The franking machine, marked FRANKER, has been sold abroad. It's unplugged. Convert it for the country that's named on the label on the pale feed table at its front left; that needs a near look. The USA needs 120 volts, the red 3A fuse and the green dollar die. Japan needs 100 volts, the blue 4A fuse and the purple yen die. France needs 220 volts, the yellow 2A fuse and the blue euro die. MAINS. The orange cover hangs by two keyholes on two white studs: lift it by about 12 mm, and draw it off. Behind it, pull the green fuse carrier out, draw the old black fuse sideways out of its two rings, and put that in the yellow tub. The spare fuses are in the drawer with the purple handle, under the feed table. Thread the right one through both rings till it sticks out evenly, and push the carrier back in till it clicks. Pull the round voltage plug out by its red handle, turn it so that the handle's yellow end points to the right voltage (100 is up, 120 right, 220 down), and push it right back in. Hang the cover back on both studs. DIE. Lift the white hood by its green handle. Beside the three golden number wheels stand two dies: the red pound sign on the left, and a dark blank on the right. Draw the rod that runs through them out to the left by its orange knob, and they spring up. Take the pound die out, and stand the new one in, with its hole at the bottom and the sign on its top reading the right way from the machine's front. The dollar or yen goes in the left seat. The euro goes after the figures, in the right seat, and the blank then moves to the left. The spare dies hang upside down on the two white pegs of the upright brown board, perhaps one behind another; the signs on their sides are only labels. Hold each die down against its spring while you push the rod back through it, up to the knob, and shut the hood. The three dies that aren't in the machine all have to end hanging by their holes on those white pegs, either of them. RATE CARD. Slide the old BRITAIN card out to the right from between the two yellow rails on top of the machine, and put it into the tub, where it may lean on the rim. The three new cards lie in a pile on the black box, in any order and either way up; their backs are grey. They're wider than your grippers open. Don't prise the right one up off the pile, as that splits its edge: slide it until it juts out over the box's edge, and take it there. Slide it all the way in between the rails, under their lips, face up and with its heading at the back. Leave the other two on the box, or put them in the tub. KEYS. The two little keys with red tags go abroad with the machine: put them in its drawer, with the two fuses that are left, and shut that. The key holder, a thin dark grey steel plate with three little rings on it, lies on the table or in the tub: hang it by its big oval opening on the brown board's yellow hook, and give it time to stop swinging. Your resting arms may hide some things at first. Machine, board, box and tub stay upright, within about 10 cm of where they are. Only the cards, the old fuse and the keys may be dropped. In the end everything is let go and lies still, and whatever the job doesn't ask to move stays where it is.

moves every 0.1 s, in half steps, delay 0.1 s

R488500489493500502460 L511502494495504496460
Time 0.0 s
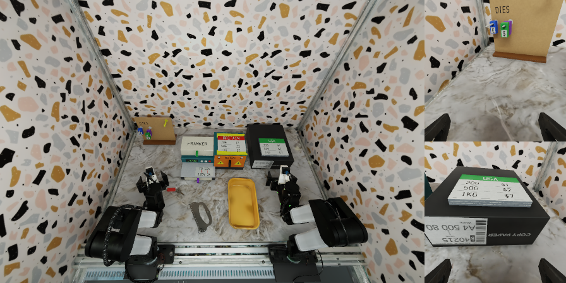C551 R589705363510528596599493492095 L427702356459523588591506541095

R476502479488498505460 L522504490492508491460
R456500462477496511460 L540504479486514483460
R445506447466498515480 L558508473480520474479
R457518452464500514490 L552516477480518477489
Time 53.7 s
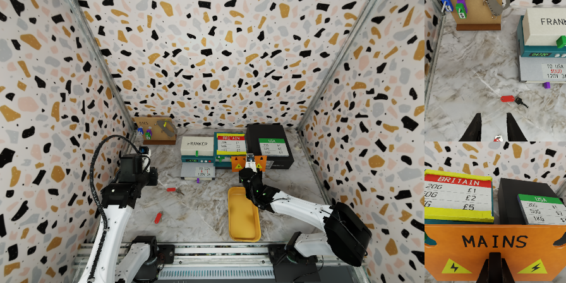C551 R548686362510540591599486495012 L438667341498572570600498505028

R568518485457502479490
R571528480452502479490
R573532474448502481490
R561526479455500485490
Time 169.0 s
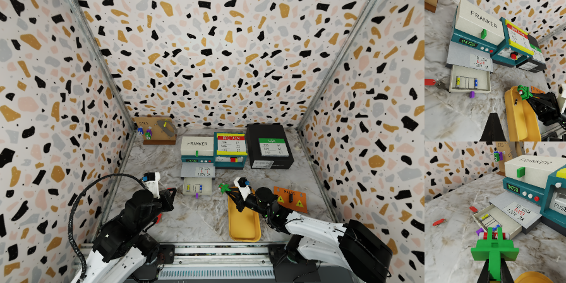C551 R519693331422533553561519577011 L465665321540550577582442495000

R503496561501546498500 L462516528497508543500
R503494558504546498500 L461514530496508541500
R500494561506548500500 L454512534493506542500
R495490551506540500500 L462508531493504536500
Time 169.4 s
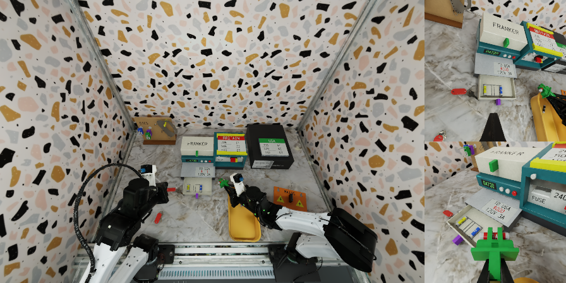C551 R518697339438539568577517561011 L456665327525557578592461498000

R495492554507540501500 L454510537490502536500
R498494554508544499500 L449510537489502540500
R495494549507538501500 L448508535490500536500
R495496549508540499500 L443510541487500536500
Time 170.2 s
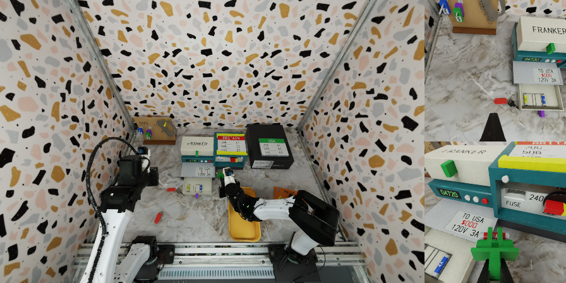C551 R515704353468541586595508531011 L440665341501570572600493506000

R496510563519552493500 L491508495495502509500
R498510560519552493500 L494506495498502506500
R509504542517542496500 L494506495
R513492522513530498500 L495506496
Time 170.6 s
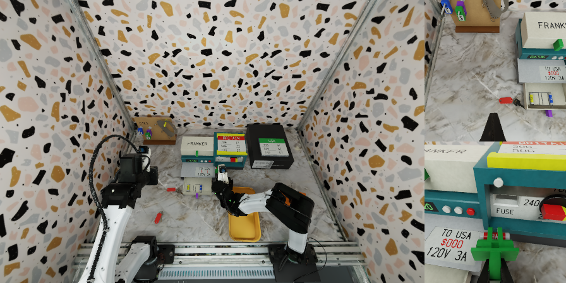C551 R512708363489536593599502511011 L439666342499570571600497504000

R515486508508518499500 L497506497
R509486502507512501500 L497508497
R506490500506508500500 L497506497
R503492505503506500500 L498506499
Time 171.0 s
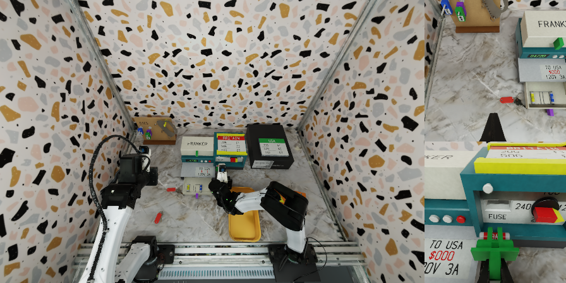C551 R513708365496533594600502504011 L438666342499571571600498503000

R502492510503506500500 L498506499
R501494520 L500504500
R503498527 L500504500
R505502528 L500504500
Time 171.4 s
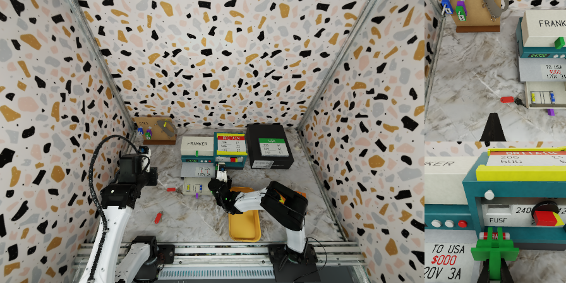C551 R512706366496532595600503503011 L438666341499571571600498504000

R508502531 L500504500
R506500529 L500504500
R502500528 L500504500
R499502526 L500504500
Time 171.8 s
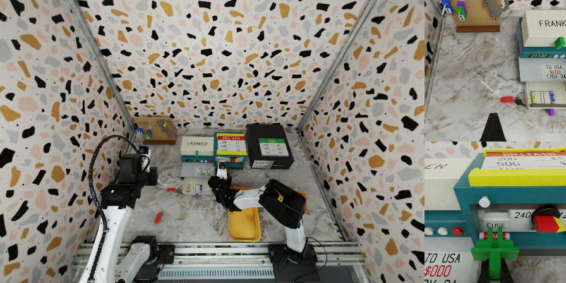C551 R513707369499531595600503500011 L438666341498571571600498504000

R500502524 L500504500
R500502518 L500504500
R499500513 L501504498
R499500510
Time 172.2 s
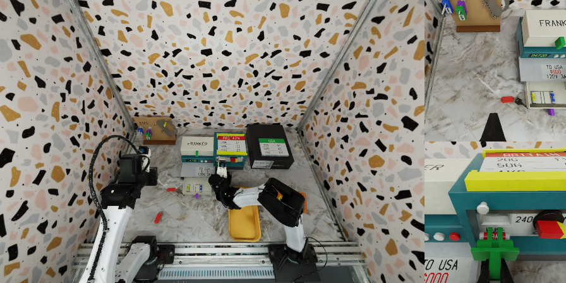C551 R513707371499531595600503500011 L438666341498571570600498504000

R498500509
R499500510
R499500510
R501500508
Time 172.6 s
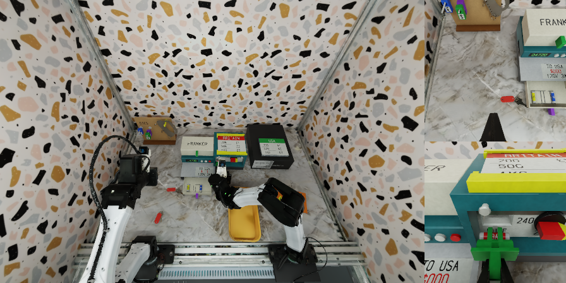C551 R513707372498531595600503501011 L438667341498571570600498504000

R502502504
hold
hold
hold
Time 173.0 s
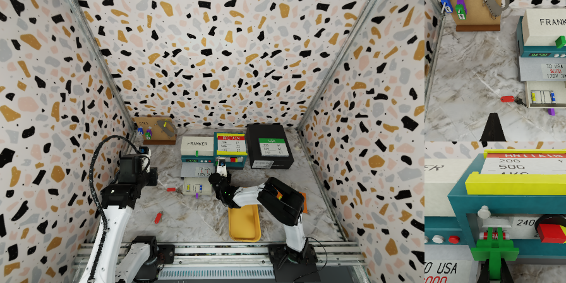C551 R513707373498532595600502501011 L438667341498571570600498504000

hold
R502500507503500500500
R505502512504502501500
R505502518
R504500520
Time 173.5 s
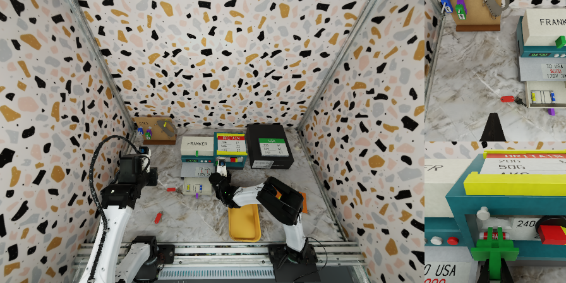C551 R513708374499531595600502501011 L438667341498571570600498504000

R499494513
R497492513
R497496513
R498498517
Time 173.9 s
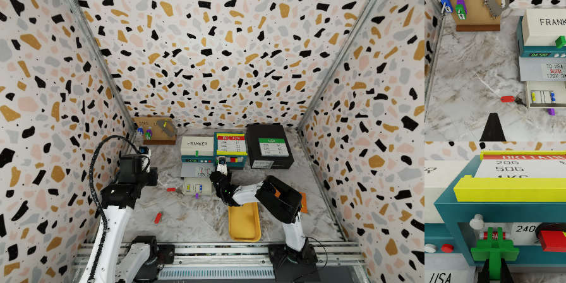C551 R513707376499530595600502500011 L438667341498571570600498504000

R501500517
R501502511
R502504507
hold
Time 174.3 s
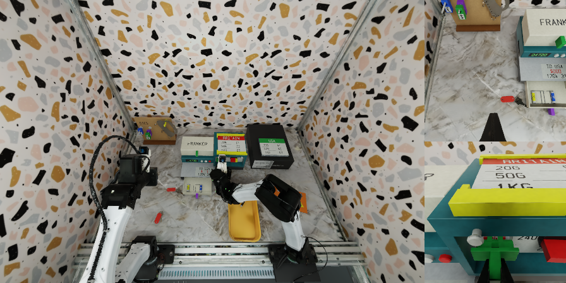C551 R514707379499529596600503500011 L438667341498571570600498504000

hold
hold
R498504499
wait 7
R500504503
R501502508
R501502520
R502504525
R503504521
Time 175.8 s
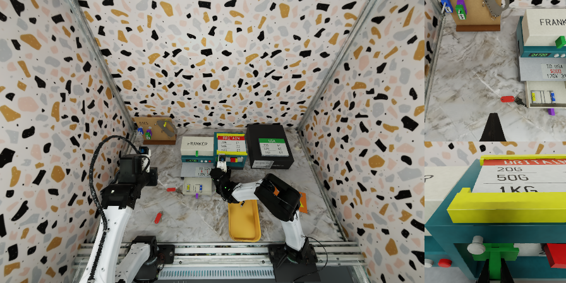C551 R513707381499529596600503500011 L438667341498571570600498504000

R504504517
R503504518
R505502525
R505502525
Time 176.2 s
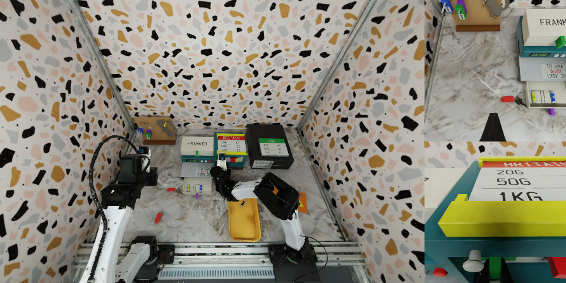C551 R513707383500529596600502500011 L438667341498571570600498504000

R504504514
R504504514
R504504514
R504504514
R504504511
R504504511
R503504505
R503504503
R503504503
R503504503
R503504503
R503504503
R503504503
R503504503
R503504503
R503504503
R503504503
R503504503
R503504503
R503504503
R503504503
R503504503498500499518
R503504503498500499518
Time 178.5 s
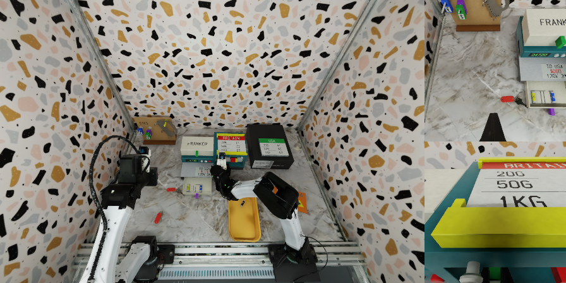C551 R513707384499529596600502500013 L438667341498571570600498504000

R504502501498500499512
hold
R501496498
R501494498
